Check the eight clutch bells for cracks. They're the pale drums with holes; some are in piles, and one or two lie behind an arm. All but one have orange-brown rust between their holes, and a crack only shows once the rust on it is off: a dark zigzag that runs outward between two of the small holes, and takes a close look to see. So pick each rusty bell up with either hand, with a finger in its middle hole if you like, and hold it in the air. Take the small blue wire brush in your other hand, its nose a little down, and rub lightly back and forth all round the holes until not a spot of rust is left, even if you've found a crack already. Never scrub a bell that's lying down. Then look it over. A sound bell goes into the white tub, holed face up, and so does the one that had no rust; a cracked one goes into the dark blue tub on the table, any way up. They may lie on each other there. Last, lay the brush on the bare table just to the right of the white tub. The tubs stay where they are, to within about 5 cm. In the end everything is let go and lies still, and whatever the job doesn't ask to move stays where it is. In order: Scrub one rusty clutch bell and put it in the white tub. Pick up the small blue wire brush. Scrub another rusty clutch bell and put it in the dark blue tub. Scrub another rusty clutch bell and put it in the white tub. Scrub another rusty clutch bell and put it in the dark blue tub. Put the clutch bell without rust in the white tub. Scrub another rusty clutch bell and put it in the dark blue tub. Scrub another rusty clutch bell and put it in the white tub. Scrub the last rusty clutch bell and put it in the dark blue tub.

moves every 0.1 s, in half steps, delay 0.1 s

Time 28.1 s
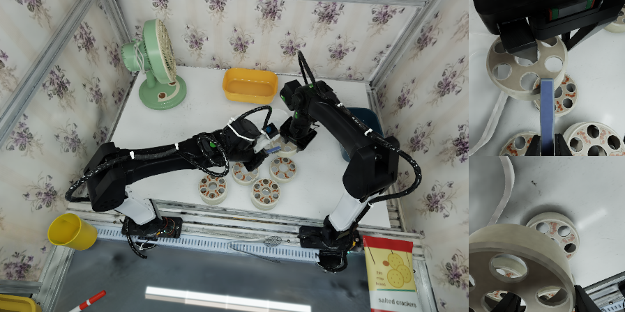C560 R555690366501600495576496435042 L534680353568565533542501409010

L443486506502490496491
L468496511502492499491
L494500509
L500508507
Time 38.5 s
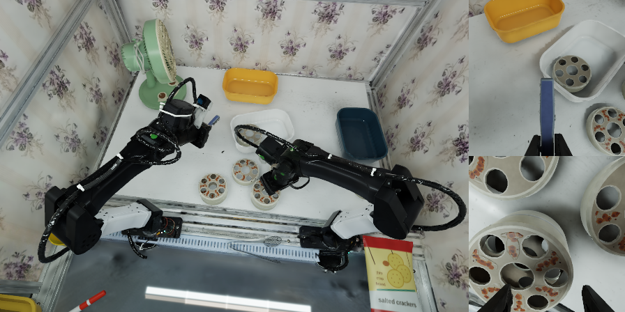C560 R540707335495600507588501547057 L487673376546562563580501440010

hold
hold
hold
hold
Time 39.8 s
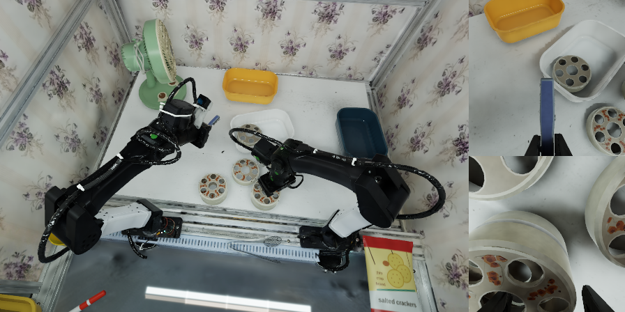C560 R540714336502600500587498549057 L487673376546562563580501440010

R498496501
R497494500
R497492500
R497492500
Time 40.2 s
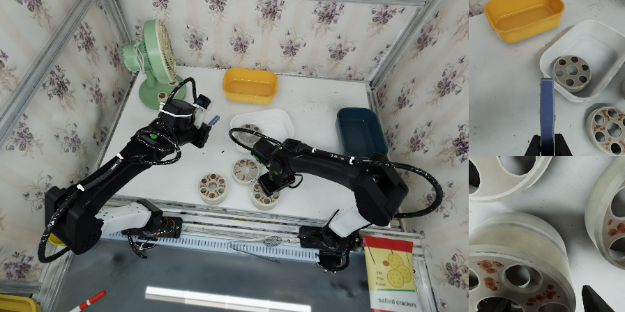C560 R540714336503600499587498549057 L487673376546562563580501440010

R497494500
R498496501
hold
R498500501500500500460
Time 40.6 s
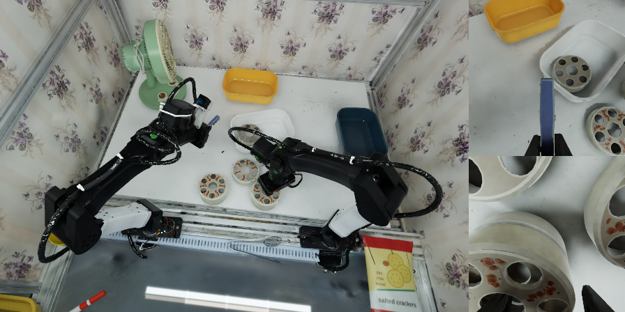C560 R540714336504600499587497549057 L487673376546562563580501440010

R498500501500500500460
R500500500500500500460
R500500500502500499460
R500500500502500499460
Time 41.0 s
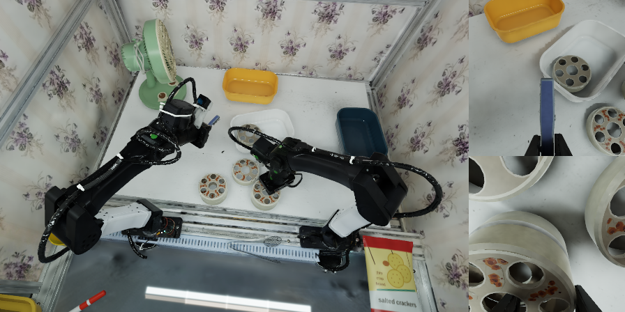C560 R540713336503600499587498549043 L487673376546562563580501440010

R501488502
R500476500
R501440504
R501406509501498502490
R510396552504484505490 L518500494500504500491
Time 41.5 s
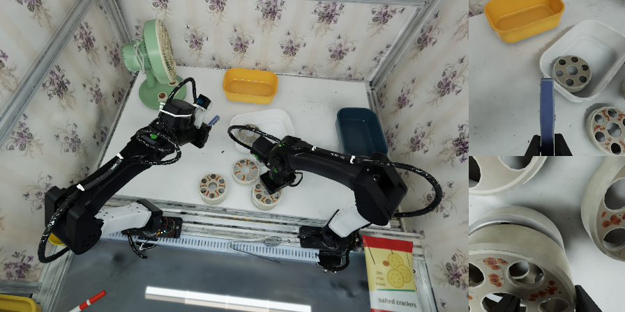C560 R541710336506600498587496549043 L487673376546562563580501440010

R525402586504470505490 L533502488500508500491
R543426614501456502490 L576504475500520500491
R549448623499444498490 L612504464502530499491
R548460621499438498490 L636500459503536498491
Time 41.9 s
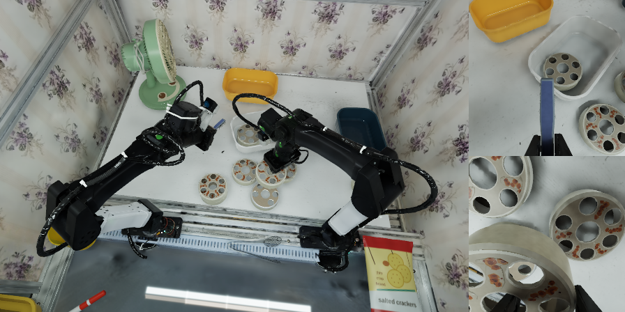C560 R544697351504600500582497556043 L493675372550564558575501434010

R545458618500436500490 L642488462506538495491
R537458599501440502490 L628476472509532491491
R531458581501446502490 L611470477507526490491
R524466547498458501490 L578472486507518490491
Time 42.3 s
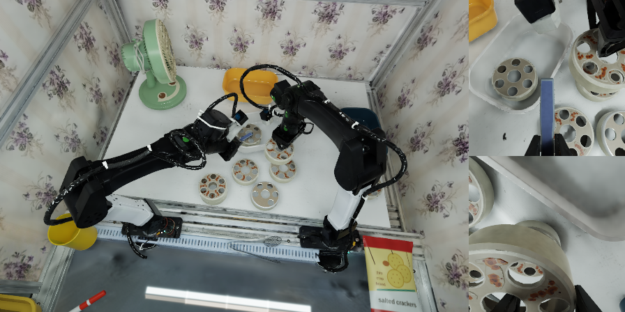C560 R551694372504600500567497575043 L514680364560566545560501420010

R518472524498468501490 L559472490506514491491
R510476503498480501490 L535474497505508494491
R505478494498488501490 L524474500505504494491
R503478493500492503490 L517474500504504495491
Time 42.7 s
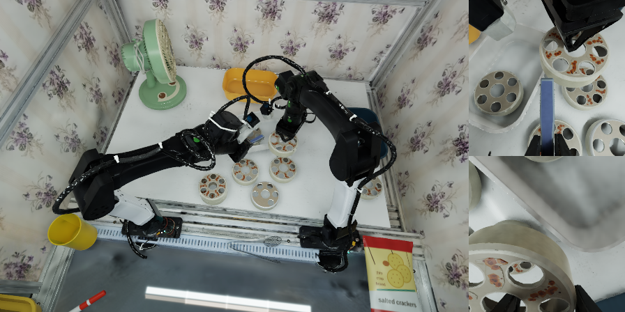C560 R553693378505600500555497583043 L521679363563565543555501417010

R502480496 L514476499504504495491
R502480499 L513478498504504495491
R502480499 L512480499504504495491
R502482499 L510482497
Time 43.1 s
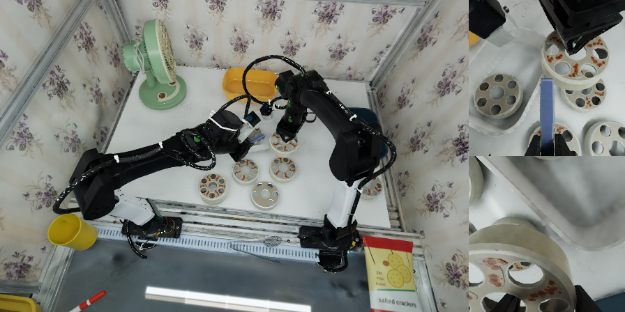C560 R554692378505600499553498585043 L522678363564564543555501416010

R500488497 L509486499
R499490496 L506492498
R498492497
R496492498
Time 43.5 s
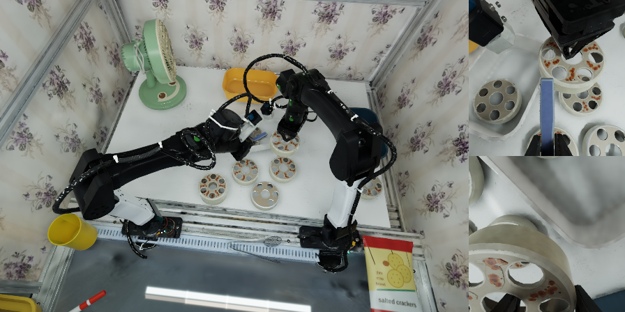C560 R554691378505600499553498585043 L523676363566562543554501416010

R497492500
R497492500
R499492498
R500492500
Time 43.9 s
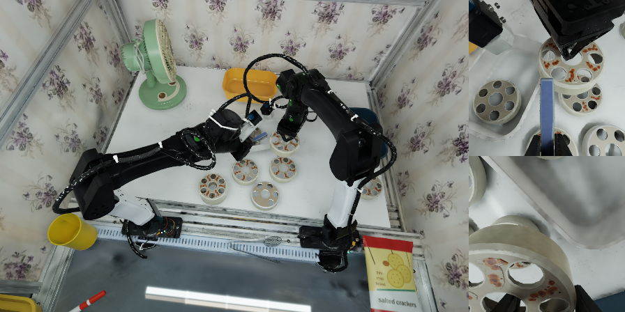C560 R554691377504600499553499585043 L523676363566562543553501415010

R500492500
hold
hold
hold
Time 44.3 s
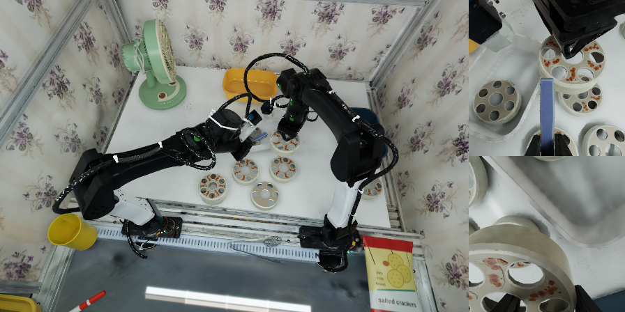C560 R554690377503600500553498585043 L523676363566562543553501415010

hold
R498502501500498500490 L527506530498496504491
R498504501500496500490 L553510560496494505491
R498504501500494500490 L577510563496498505491
R497502502500492500490 L580510543498502504491
R497504502500492500490 L554508517
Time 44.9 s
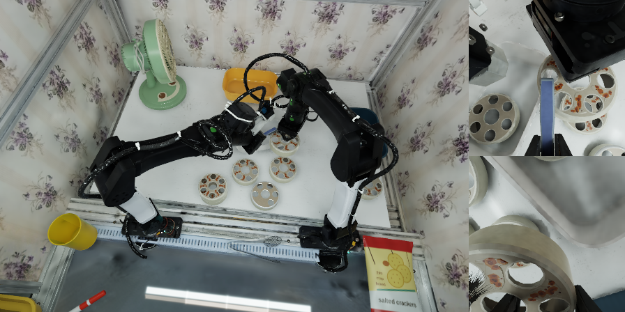C560 R554690377503600500552498585043 L534678370565564542553501415010

R497502502500494500490 L534510503500504503491
R497504502 L516528496495502506491
R497504502 L508542501494500509491
R497504502 L505542506494498509491
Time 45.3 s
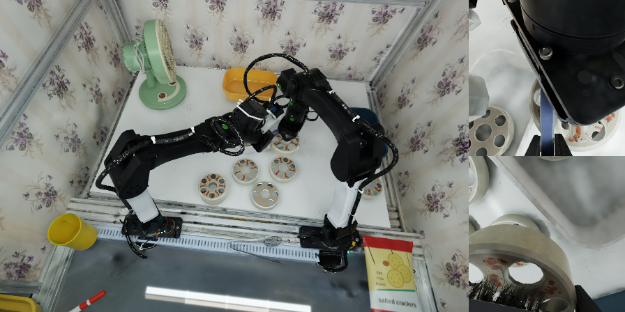C560 R554690377503600500550498587043 L540680371565565540552501415010

R497504502 L498534511494498509491
R497504502 L492532513494496509491
R498502504 L486530515494496509491
R498504504 L482508503496496505491
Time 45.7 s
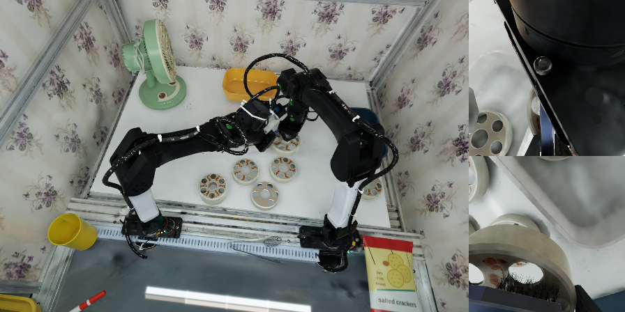C560 R554690377503600500550498587043 L542681373565565540552501415010

R498502504 L480484497500498500491
R498502501 L480492490498500501491
L482500481496500505491
R500504500 L482520488494500509491
R501504502 L483538497493498510491
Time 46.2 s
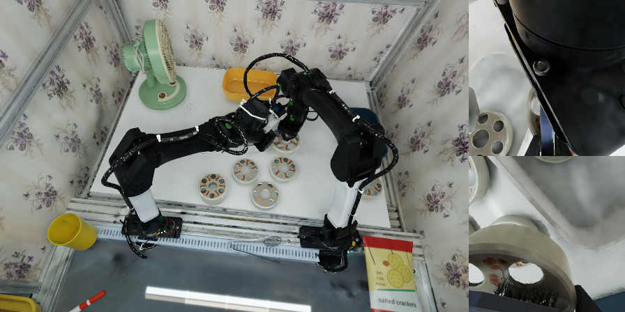C560 R554690377503600500549498587043 L541680373565565540552501415010

R501504502 L482536506493496510491
L481534511493494510491
L484510504496496505491
L484486499500498500491
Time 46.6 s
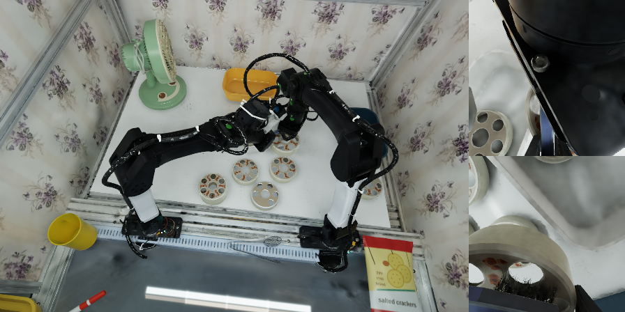C560 R554690378503600501549498587043 L541681373565565540552501415010

L484494492498500501491
L486502483498500504491
L485518489495500506491
L483534497493498510491
L480534507493496510491
L481532511494494509491
L481522508495496506491
L480510507496496505491
L481488504500496500491
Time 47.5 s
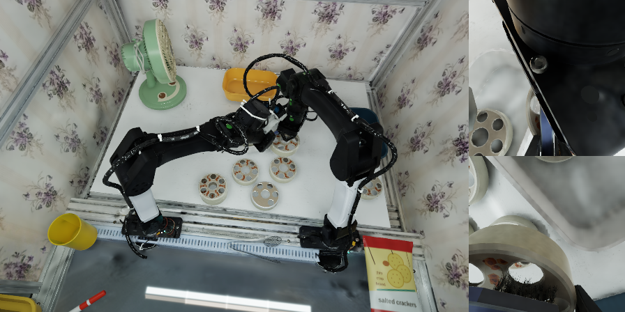C560 R554691378503600500549499587043 L541682373564565540552501415010

L481468501502496496491
R502498499502502499490 L461470484
R503498498502504499490 L444472466502498499491
R503498498 L449488460500500500491
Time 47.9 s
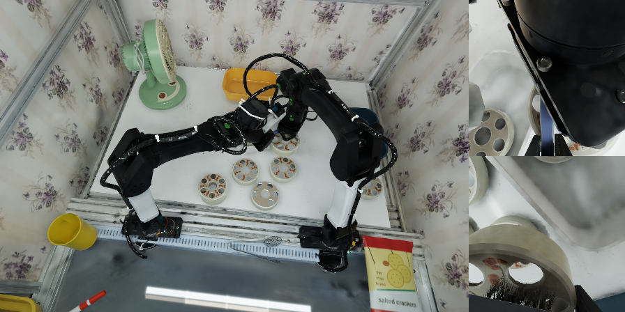C560 R553690378503600500549499587043 L539680372565564541552501415010

R504498499502506499490 L469502463497502502491
L485532479493502507491
L491554484489502513491
L483556490489500513491
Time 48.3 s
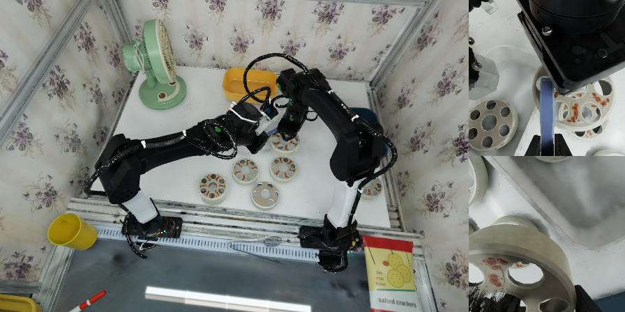C560 R554690378503600500551498586043 L535678369565564542553502415010

L472558498488498514491
R502500496 L460548502491494511491
R503500493 L456536504491492509491
R501498494 L464506499497494502491
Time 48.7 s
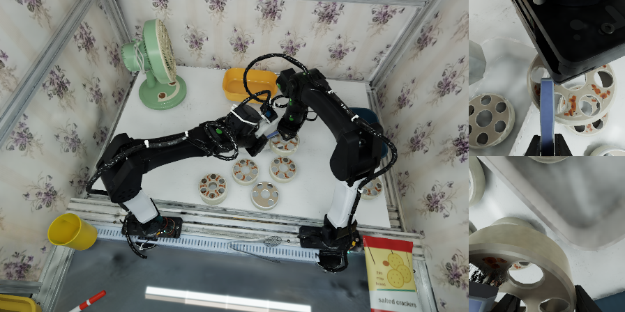C560 R554691378504600501552498585043 L534682369564566540552501415010

R501494494 L476476490502498499491
R500492497 L494482482500502500491
R500494497 L511496477500506503491
R500496497 L501526487494502509491
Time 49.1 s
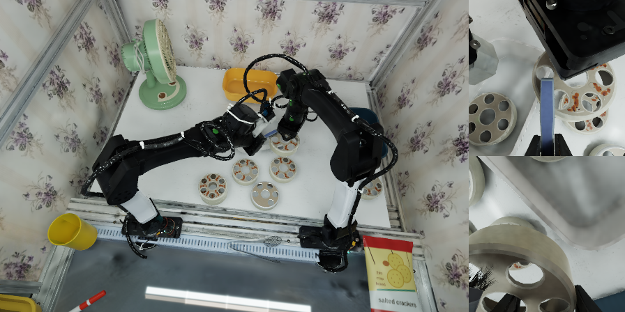C560 R554691378504600501552497585043 L533680368565565540552500415010

L487546499492498513491
L467544512492492513491
L455536513493490510491
L455522510496490508491
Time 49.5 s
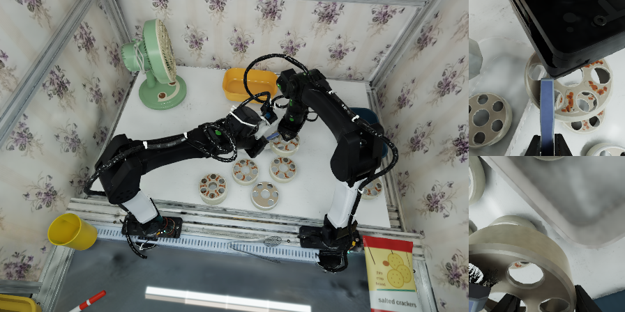C560 R554691378504600501552497585043 L534682368565566539551500414010

L456510504497492507491
L465488496500494503491
L471466494503496498491
R500498500500510500490 L466470480
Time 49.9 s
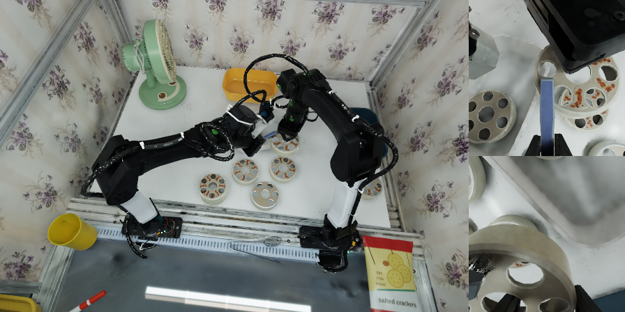C560 R554691377504600500552498585043 L532680368565565540553500415010

R503498498500522500490 L458482466502500499491
R505498496501530502490 L458502452500502503491
R506498495501536502490 L461514442498506504491
R507500493500538500490 L476516436498510504491
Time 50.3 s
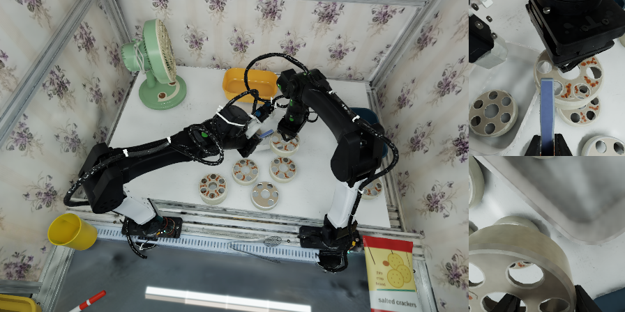C560 R554690377504600500559497581043 L528675364568561541551500414010

R509506491498540501490 L484514437498510504491
R507512493497530500490 L487512458498506504491
R505514494497520500490 L486512478
R503510498497512500490 L481516494497498507491
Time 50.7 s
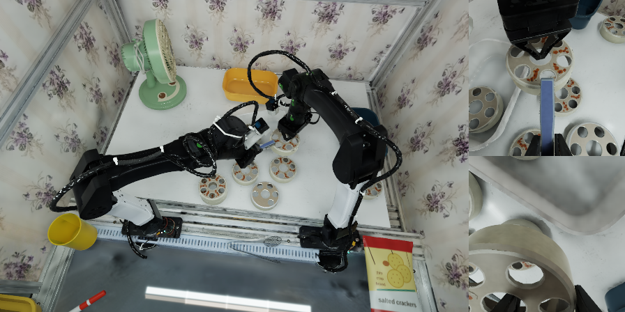C560 R555689376504600500570497571043 L528675355571560536545500411010

R503510498497508500490 L480516497497496507491
R503510498 L480516497497496507491
R502510499 L480516497497496507491
R502510499 L483514500499496506491
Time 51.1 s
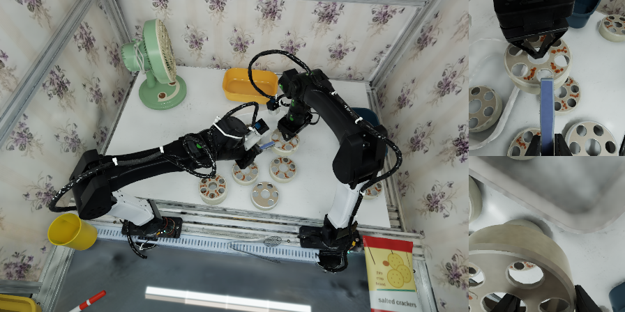C560 R555689376504600500573497569043 L528676354571561536545501411010

R502508499 L488508501
R501506502 L494504502
R500502503 L498500501
R498500504
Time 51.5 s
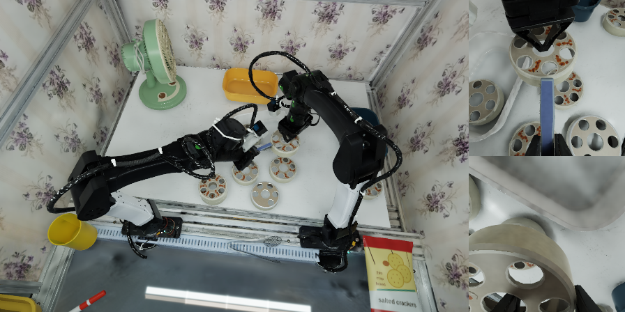C560 R555690375505600498573498568043 L526677354569563537546501411010

R498500504
R497500502
hold
hold
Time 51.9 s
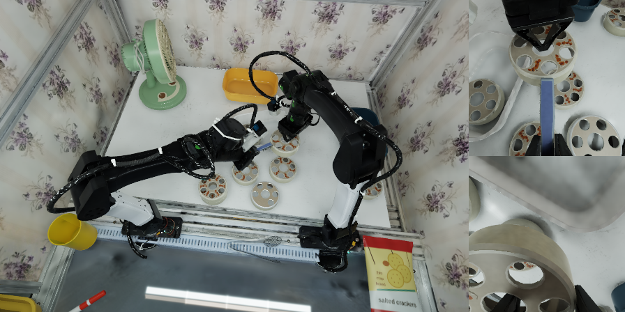C560 R555690376504600499574498568043 L526677354569563537546501411010

hold
L523500525498498501491
L547502552497496502491
L557508555495496504491
L552510544
L530524521496500505491
L519534513495500506491
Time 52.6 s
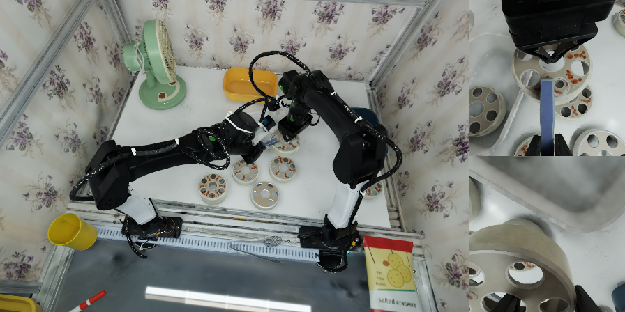C560 R555690376504600499574498568043 L532680361565566537548501412010

L507530507495500506491
L491534501493500507491
L478534496493498507491
L467534492493498507491
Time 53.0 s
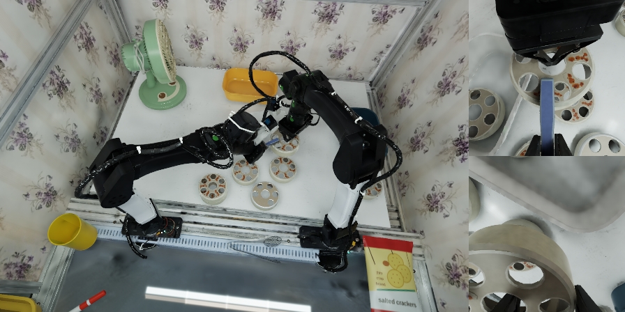C560 R555690376504600499574497568043 L534681362566566537548501412010

L477508492497498502491
L492480496499500498491
L514488502498502501491
L531496509497502502491
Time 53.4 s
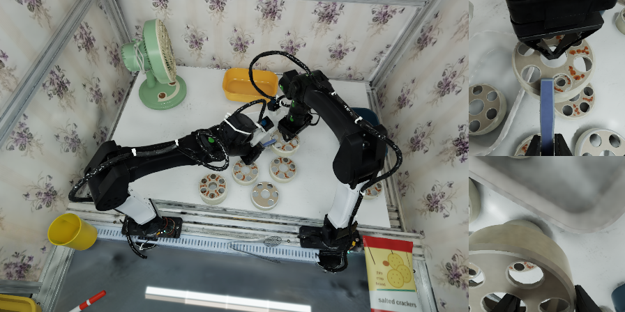C560 R555690376504600499574498568043 L531681361566566537549501413010

L523516508496502505491
L506542505493500510491
L482540496494500509491
L470532489493498507491
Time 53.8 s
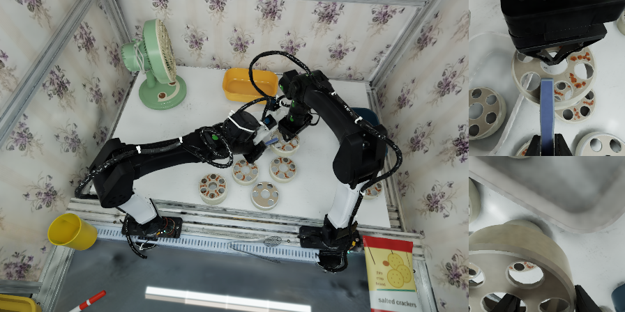C560 R555690376504600499574498568043 L533681362565566537549501413010

L471522487495500506491
L475510489496500505491
L485490493498500501491
L490468497501500494491
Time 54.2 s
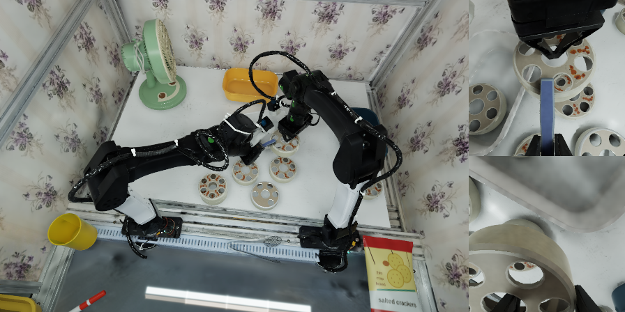C560 R555690376504600499574498568043 L531681360566566537549501413010

R506500495501532502490 L505470496
R511500487500564500490 L518476497502504496491
R512502479500590500490 L528486497
R515500469502604499490 L533488501500504497491
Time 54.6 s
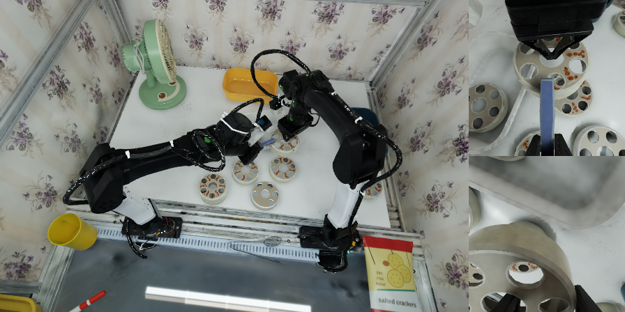C560 R555690375504600498583498556043 L530679360566564538549501413010

R513498473503590500490 L534498503498504501491
R508494484506570501490 L532510507
R504496495506544501490 L526528509495502506491
R503500498504526502490 L521544505493502510491
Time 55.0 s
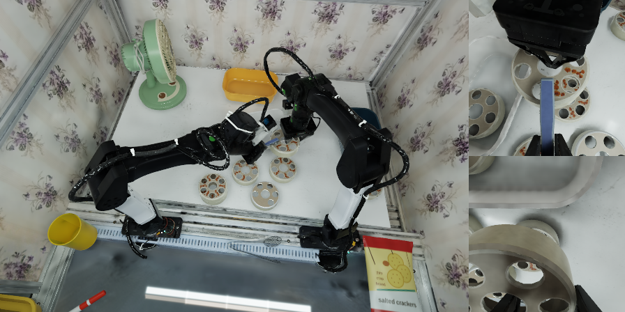C560 R556690372504600495598497519043 L533679360566565537547501412010

R502502499504514502490 L510538497494502509491
R502500499504508502490 L496534488493502507491
R500498500506504501490 L483532480493502507491
R500498500506504501490 L474532474493504507491
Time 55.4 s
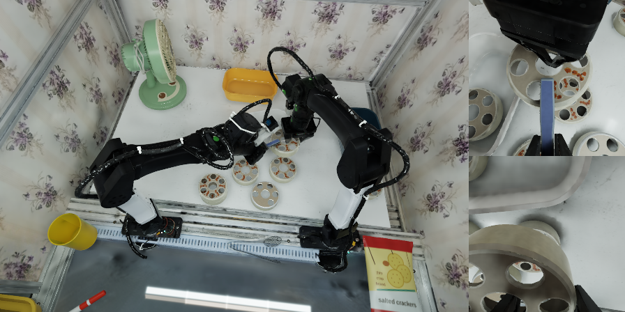C560 R557691372505600495599496512043 L534682361566566536547501412010

R500496500507502503490 L483504480497502502491
R500492503507502503490 L497474492502502496491
R500494503 L516482506499502498491
L531496515
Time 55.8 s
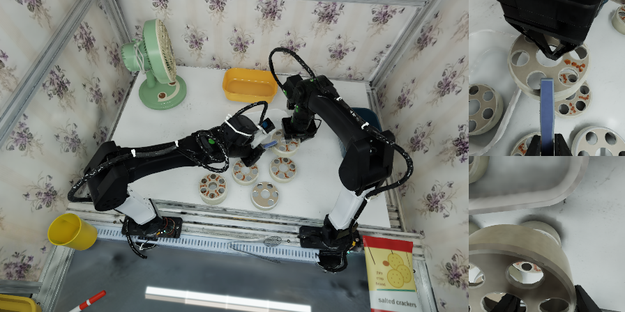C560 R557690371503600497599497510043 L532681359566566536547501412010

R500506503 L524520510495502506491
R501508502 L509544499493502510491
R500506500 L489538485493502510491
R500504500 L476536478493502510491
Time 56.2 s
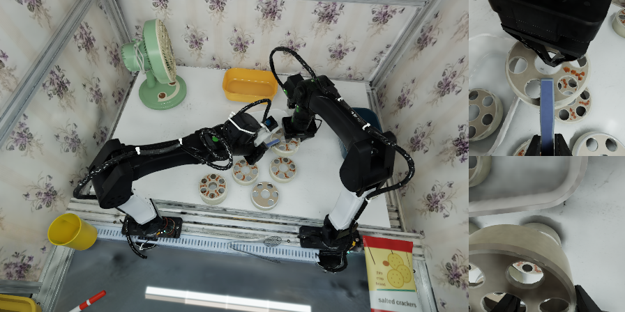C560 R557690372503600498599497510043 L534681360566566536547501412010

R500504500 L475526476495502506491
R500504500 L478514479495502506491
L487492485498502501491
L494472492500502497491
